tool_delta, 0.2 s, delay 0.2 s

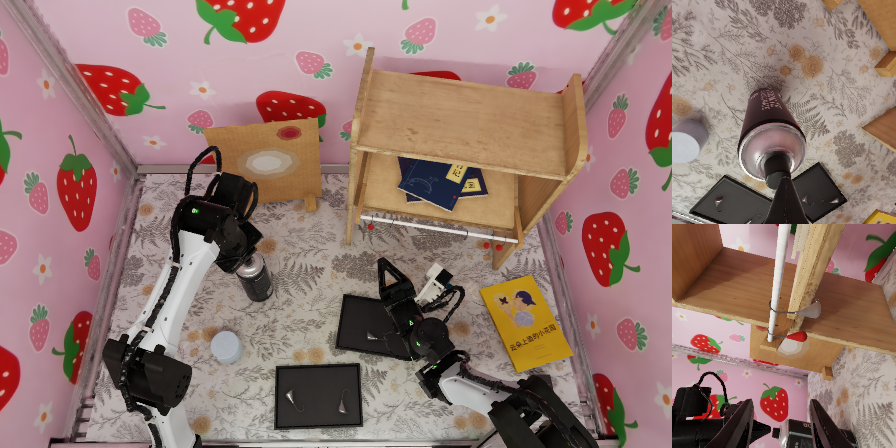R 101 865 360, -38 -6 92, 18 97 14, 44. L -193 869 394, 6 98 20, 68 -19 71, 0. Camera 1085, 0 88 47, 100 0 0

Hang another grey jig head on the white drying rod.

R464527465471490481501 L500500500
